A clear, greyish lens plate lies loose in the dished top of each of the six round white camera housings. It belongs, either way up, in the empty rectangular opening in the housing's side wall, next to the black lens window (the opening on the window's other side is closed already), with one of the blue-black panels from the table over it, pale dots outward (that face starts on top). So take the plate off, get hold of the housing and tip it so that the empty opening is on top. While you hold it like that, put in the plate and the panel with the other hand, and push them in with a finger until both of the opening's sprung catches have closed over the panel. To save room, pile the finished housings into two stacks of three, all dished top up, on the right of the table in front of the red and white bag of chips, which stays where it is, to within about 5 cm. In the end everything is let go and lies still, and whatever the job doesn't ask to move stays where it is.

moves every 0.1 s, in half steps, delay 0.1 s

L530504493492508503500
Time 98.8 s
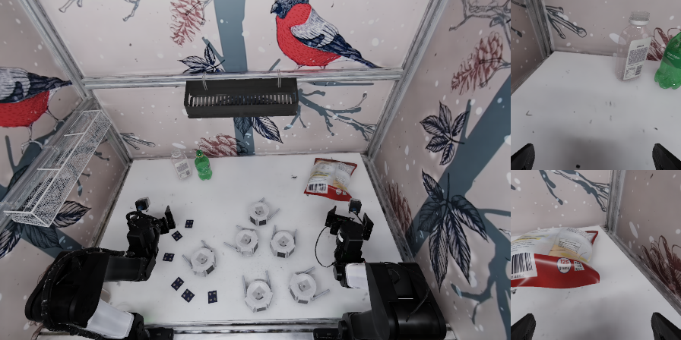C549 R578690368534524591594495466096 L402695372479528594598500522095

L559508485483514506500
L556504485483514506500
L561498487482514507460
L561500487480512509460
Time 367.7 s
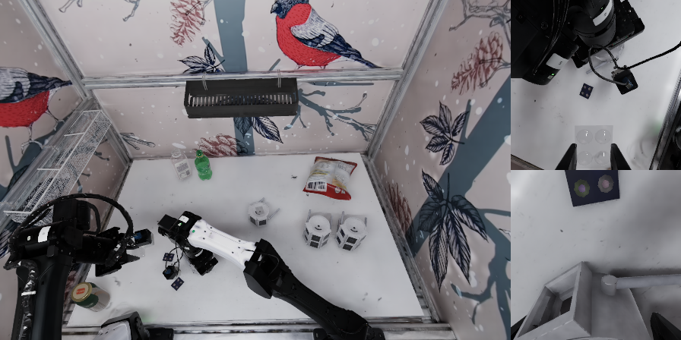C549 R446718334499600501431498572094 L414664320531590530528522406027

R508490497
R508490497
R508490497
R510492496
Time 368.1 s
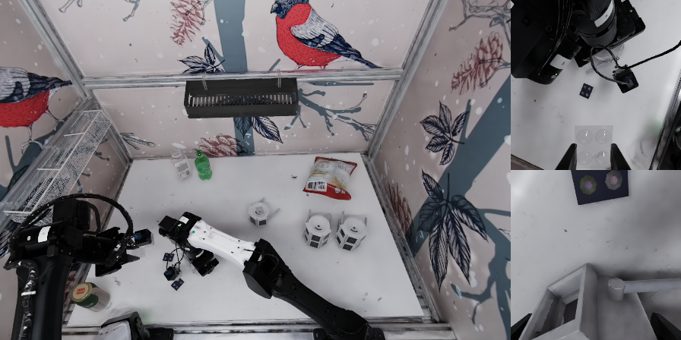C549 R447719333501600500431500572094 L414664320531590530528522406027

R510494496
R507494499
R504496499
R504496499
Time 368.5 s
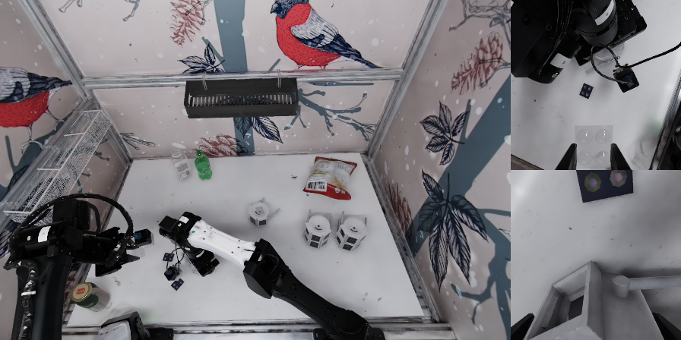C549 R447718333502600500432502573094 L414664320531590530528522406027

hold
hold
hold
hold
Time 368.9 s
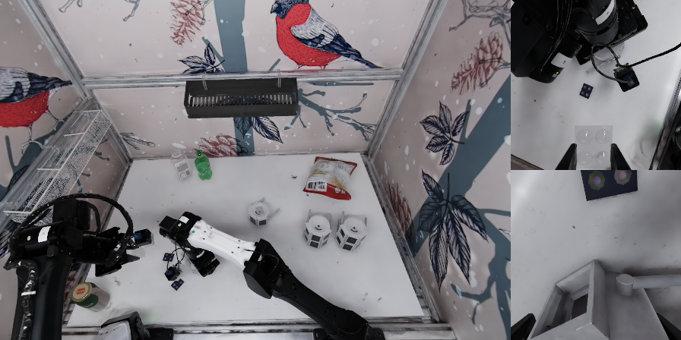C549 R448718333503600499432502573094 L414664320531590530528522406027

R497496503
R497494503500500503471
R497492503501500504471
R497494500500500503484
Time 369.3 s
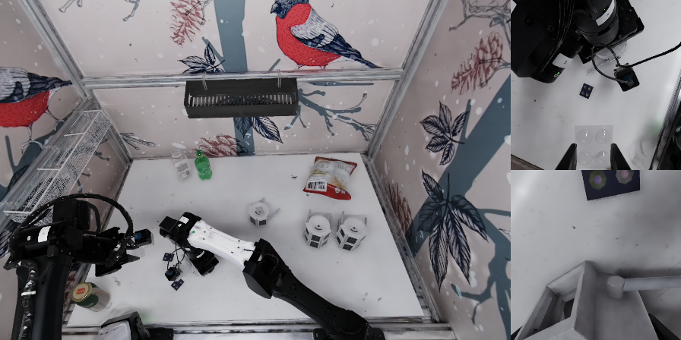C549 R448719333503600499432503573080 L414664320531590530528522406027

R497494500500498503489
R496494501500500503489
R496494501500500503489
R493474501503500506490
R489454503506498511490
R492444503497506520490
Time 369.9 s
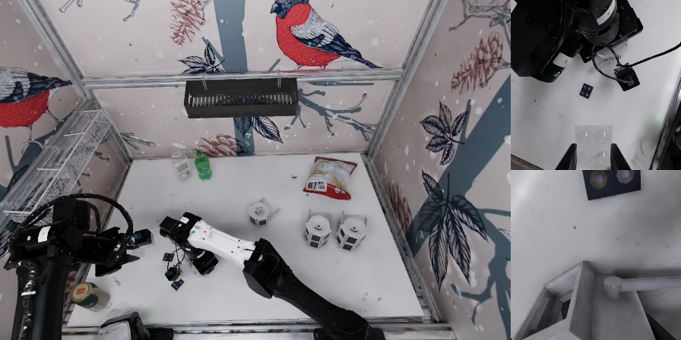C549 R448719333503600499432502573078 L414664320531590530528522406027

R496440501486512528490
R500444500475518534490
R500456506469524537490
R501468510466526540490
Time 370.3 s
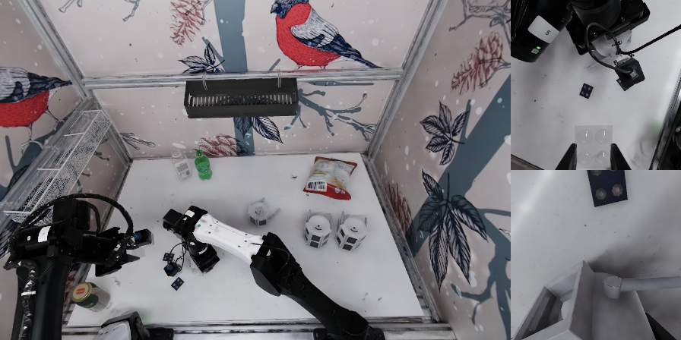C549 R449711331494600494434500575078 L414664320531590530528522406027

R501472504464526540490
R499470499465524541490
R493464499465524544490
R496464499464524546490
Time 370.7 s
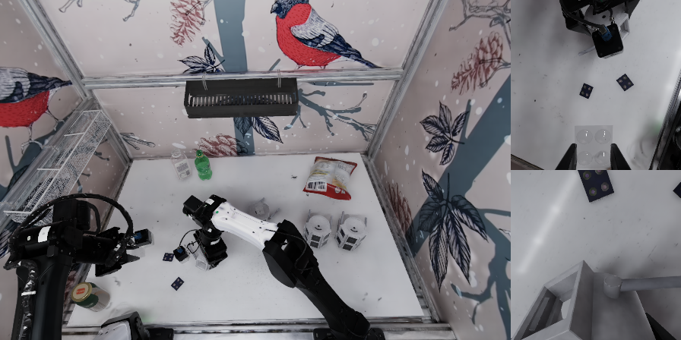C549 R454707333476594478447506584078 L414664320531590530528522406027

R496464501464524546490
R500466503464524546490
R500464503464524546490
R501464501464524546490
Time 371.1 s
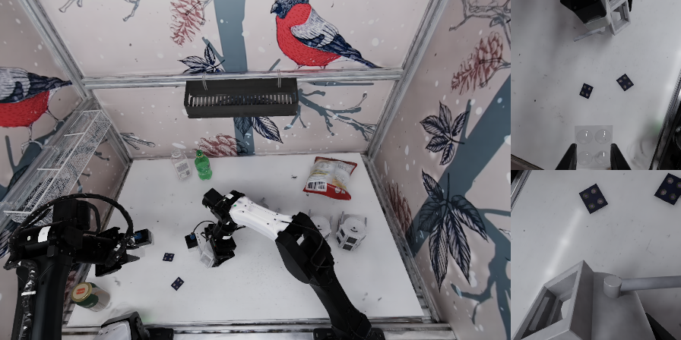C549 R458705334457584466457514589078 L414664320531590530528522406027

R500460503464524548490
R501460504464524548490 L527504510
R501458504464522548490 L551506519496500501500
R500458506468520547490 L574508528493500501500
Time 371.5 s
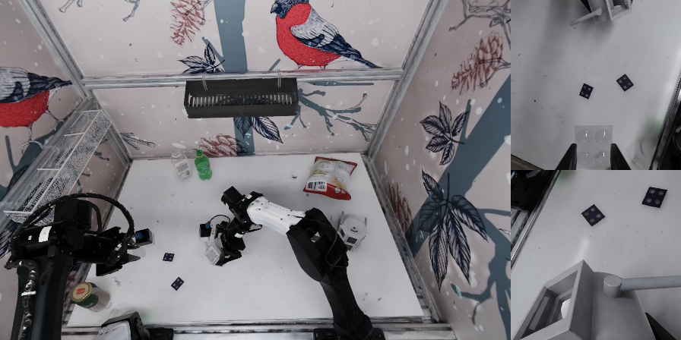C549 R462702334439569460468524591078 L416664320531590529526522406027

R500458506471518544490 L575512532490490501500
R499460504475514540490 L567510538490484501500
R500458506476514538490 L568506542493480501500
R501460507476514538490 L571500545494480500500
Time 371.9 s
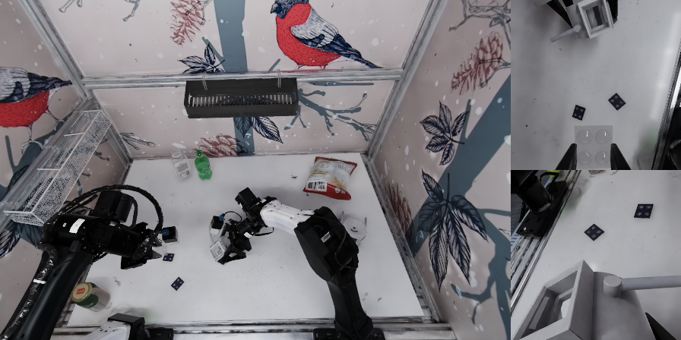C549 R465700335425552459474534591078 L430666323531593521520515403027

R506462506478514537490 L571498542497484500500
R506460508478514537490 L574500542496484499500
R507456510479514538490 L578500540494486500500
R506456511482512538490 L577500539496488499500
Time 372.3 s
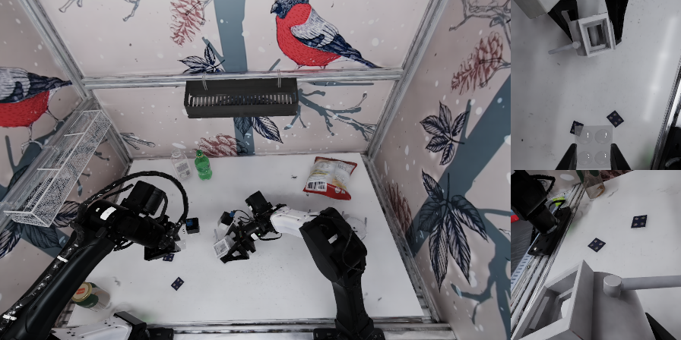C549 R468699335416538462479543588078 L442667327529594516522510403027

R509454511482512538490 L580502539496488499500
R509450511483512540490 L579502536494488500500
R510450513485512538490 L579502533494490500500
R510448513486512537490 L578506535496492499500
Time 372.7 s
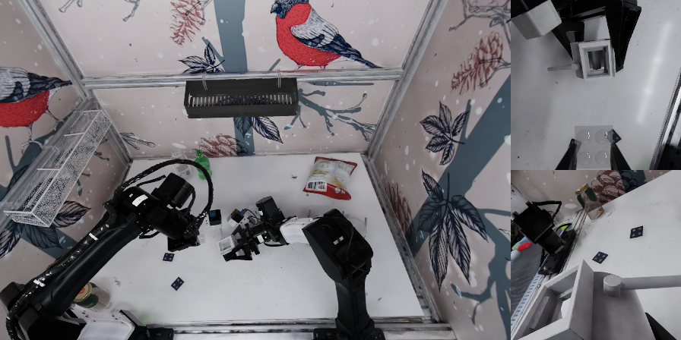C549 R470697336408522467482552583078 L455668332528595512523505403027

R509448514489510534490 L570508529496492499500
R510460510489508528490 L562508525496494499500
R511476506489506523490 L554506522497494500500
R510484501492504517490 L540504517
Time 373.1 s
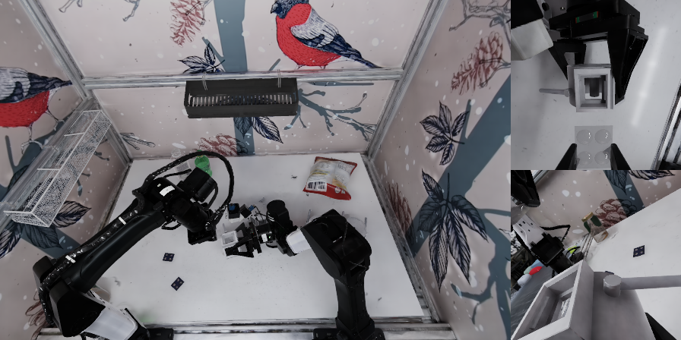C549 R472692338404507472481558579078 L465670336527596508524501403027

R507488501499502513490 L531508511499496499500
R504492501503502508490 L526510508
R504498501504502507490 L524512510499498499500
R504506501 L527512510
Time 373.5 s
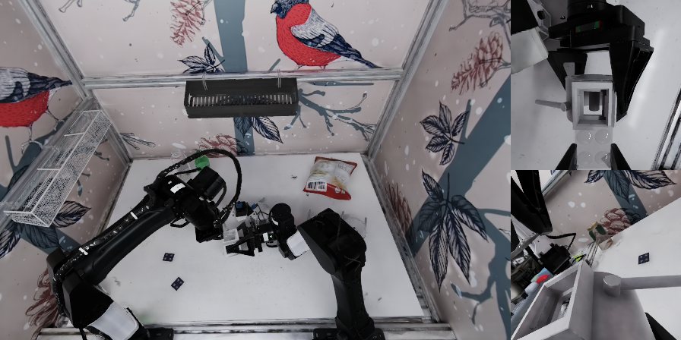C549 R472689338404501473479559578078 L469672337527596507526500403027

R506510500 L528512511
R506512500 L528512508499498499500
R503506500 L528510508
L524508507
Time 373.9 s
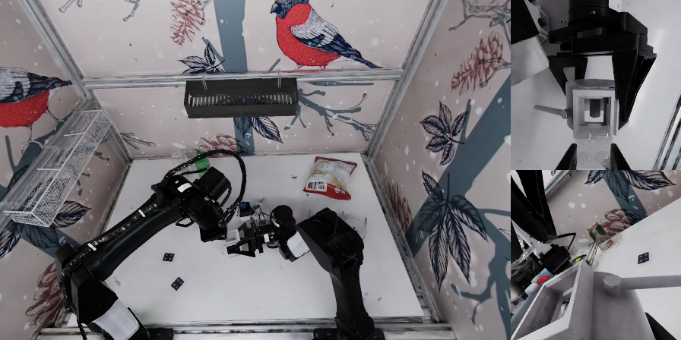C549 R473690338404500473479559578078 L471674338526596506526499403027

L518504504
L514502503
L513502504
L513502504
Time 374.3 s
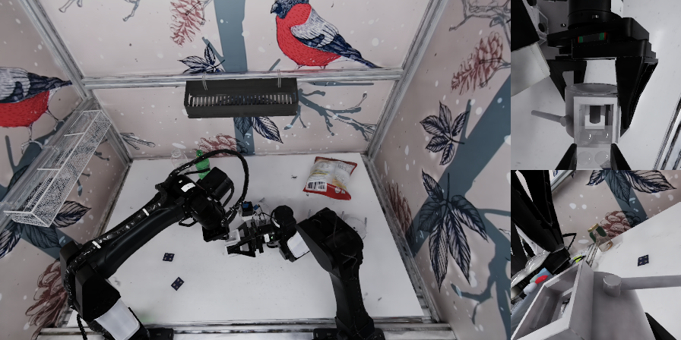C549 R473689338404500473478557579078 L472674339526596505526498404027

L513502504
L511502503
L506500503
L503498503
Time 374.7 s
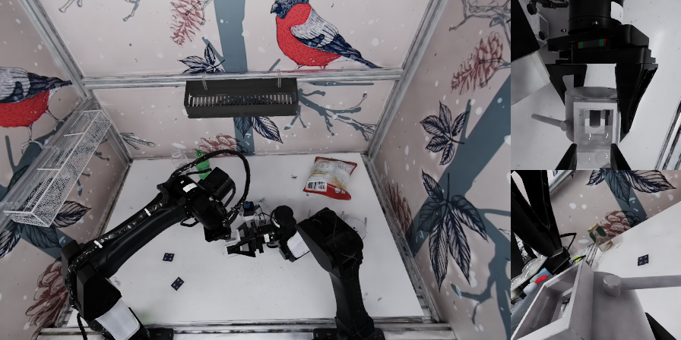C549 R473690338404500473478558579078 L474675339526596506526498404027

hold
hold
hold
hold
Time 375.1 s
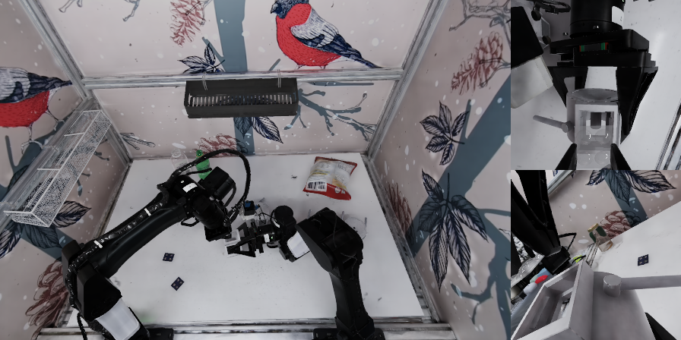C549 R473690338404500473478558579078 L474674339527596506527499404027

hold
L501508499499504499500
L503512500499508499500
L504518499499510499500
L503518497496510499500
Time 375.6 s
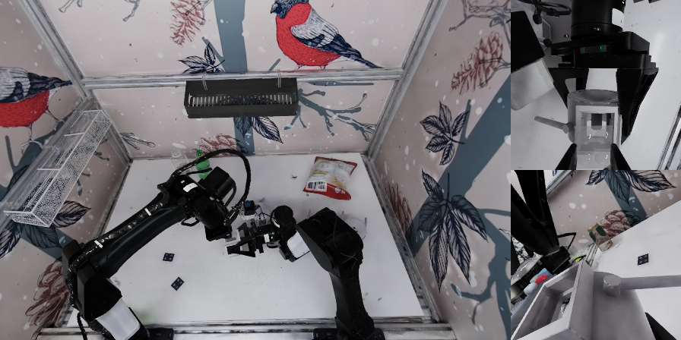C549 R473690338404500473478558578078 L474674340527596507526499403027

L500522494494508500500
L497526492496506501500
L497522492496504501500
L497518492
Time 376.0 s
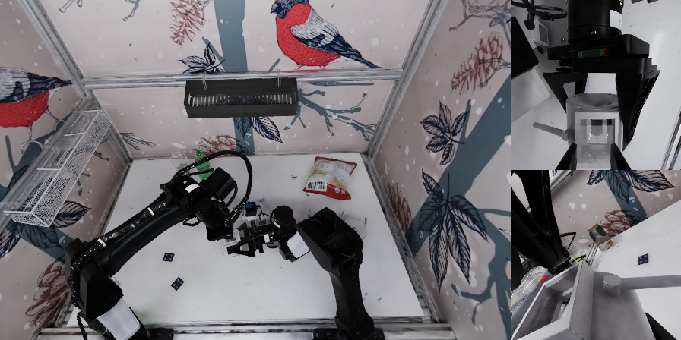C549 R473690338404500473478558578078 L475676340528596505524499403027

L497510494
L497510494
L496510493
L496510493
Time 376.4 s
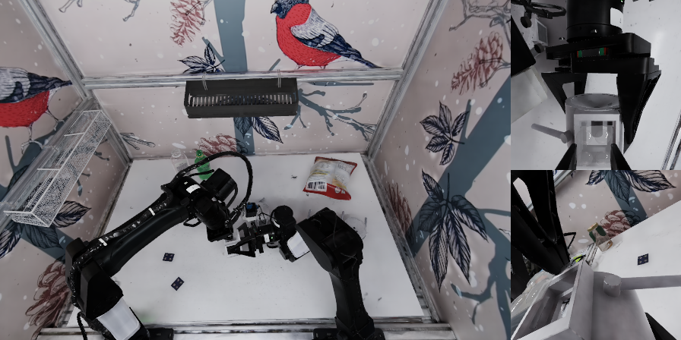C549 R473690338404500473478558579078 L475677340528596505524499403027

L496508493
L497504494
hold
hold
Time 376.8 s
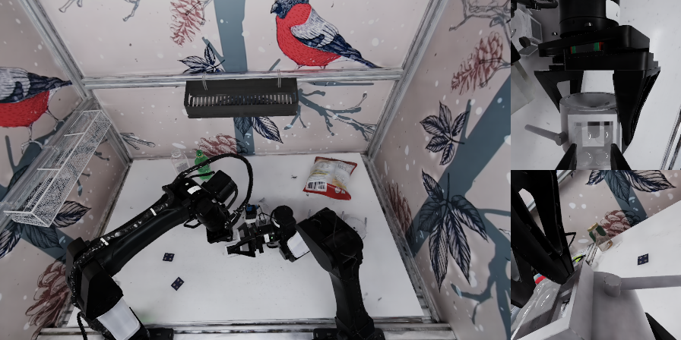C549 R473690338404500473478558579078 L475678339527596504523497403027

L500496500
L500496500
hold
L500496500
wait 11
L499496501
L497498503
L497498503
hold
hold
hold
L499498501500502500514
hold
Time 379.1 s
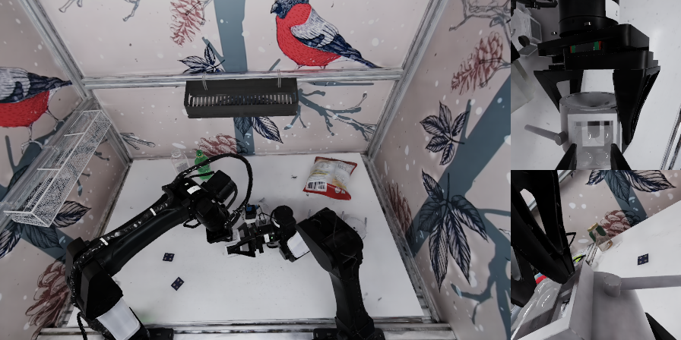C549 R473690338404500473478558579078 L475678339527596503523497403029

hold
L501498499500500500491
L501498499500500500491
L501498499500500500495
